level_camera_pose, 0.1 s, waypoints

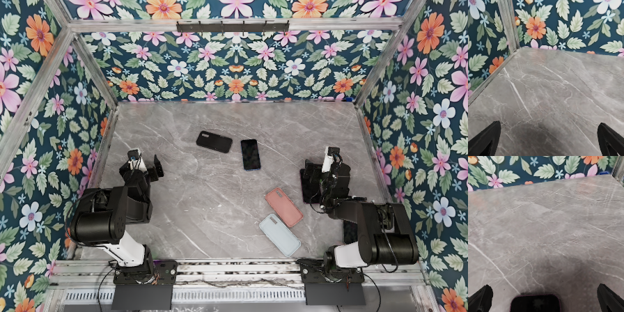R 318 883 490, -1 45 89, 99 10 -4, 95. L -349 867 497, -21 25 94, 98 2 22, 95. Camera 970, -1 86 51, 100 1 0
R580721373499545589599510496095 L413717374479525594598502522095

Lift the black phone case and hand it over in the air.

R577717370491549587600507507095
